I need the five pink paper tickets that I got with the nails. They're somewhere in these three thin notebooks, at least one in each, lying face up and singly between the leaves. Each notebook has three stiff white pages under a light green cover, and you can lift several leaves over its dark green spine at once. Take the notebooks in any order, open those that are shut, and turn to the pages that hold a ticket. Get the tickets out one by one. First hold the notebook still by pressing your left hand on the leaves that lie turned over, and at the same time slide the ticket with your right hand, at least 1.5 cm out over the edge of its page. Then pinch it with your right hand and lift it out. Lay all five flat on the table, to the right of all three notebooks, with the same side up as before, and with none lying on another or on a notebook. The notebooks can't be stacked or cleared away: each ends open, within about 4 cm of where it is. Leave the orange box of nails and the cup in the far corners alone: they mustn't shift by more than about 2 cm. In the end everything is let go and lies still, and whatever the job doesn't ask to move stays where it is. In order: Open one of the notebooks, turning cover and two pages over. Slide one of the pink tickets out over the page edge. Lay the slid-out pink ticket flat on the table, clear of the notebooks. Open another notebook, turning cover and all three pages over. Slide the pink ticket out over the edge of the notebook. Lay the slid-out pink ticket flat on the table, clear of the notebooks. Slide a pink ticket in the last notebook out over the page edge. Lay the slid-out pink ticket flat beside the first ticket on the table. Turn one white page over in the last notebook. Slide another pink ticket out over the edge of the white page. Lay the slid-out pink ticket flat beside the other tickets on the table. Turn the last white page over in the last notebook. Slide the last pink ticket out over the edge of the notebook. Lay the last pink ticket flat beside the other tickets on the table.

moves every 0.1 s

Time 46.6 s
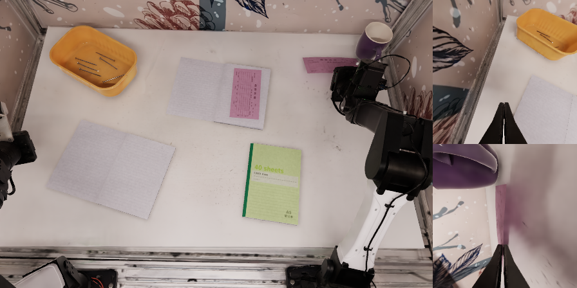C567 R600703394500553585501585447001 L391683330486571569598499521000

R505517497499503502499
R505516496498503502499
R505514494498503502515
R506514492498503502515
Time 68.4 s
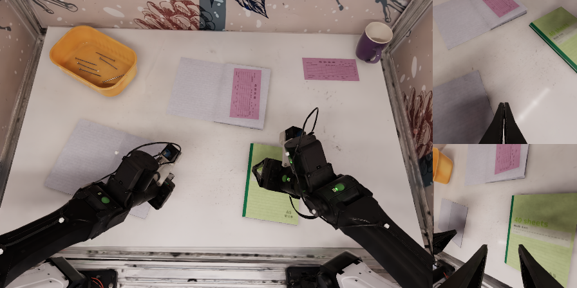C567 R536688309459581543589546497047 L480699310544577547574500432000

R525511484490491508500 L511477514507497494500
R536511484489492509500 L509477513506497494500
R524510484491492508500 L510478513506497494500
R521509482491489509500 L510478513506498494500
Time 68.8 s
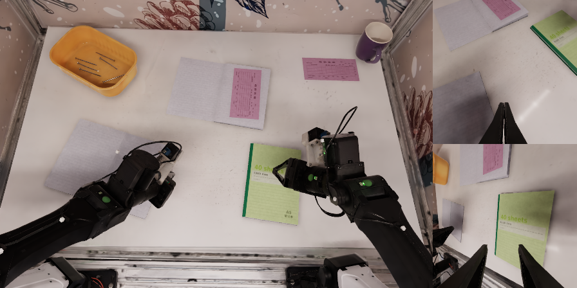C567 R549689308455581538586551495047 L481698311544576549575500434000

R522507482491489510500 L509480511506498495500
R533506484490491512500 L506486507504499496500
R520502487492491510500 L503492503502500498500
R518498488494489512500 L501495501
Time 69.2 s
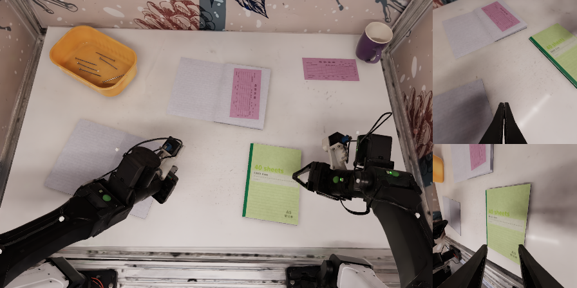C567 R561691305449581530583556492047 L483695313545572552576499435000

R520497487494489513500 L501495500
R531499488493492514500 L500496500
R520499489494492512500
R508508489494491514500
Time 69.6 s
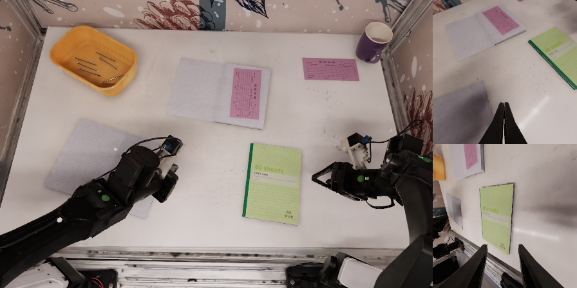C567 R572692304443578524579560491047 L483693314546571553576499435000

R500515490494492515500 L499502499
R501520492492494516500 L499502499
R500513495495497513500 L499502498
R492507499497497511500 L500502498
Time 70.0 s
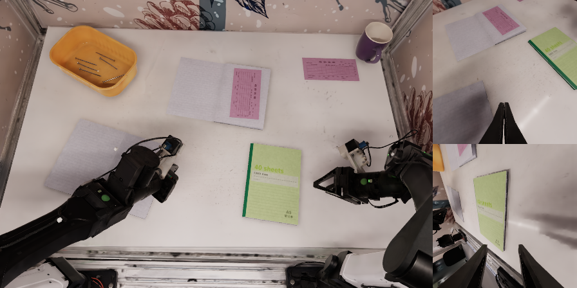C567 R574698301435575516575566492047 L483693314546571553576499435000

R486504500498498510500 L500502498
R484505501497499510500 L499502499
R484507501496500510500
R484508500496501510500
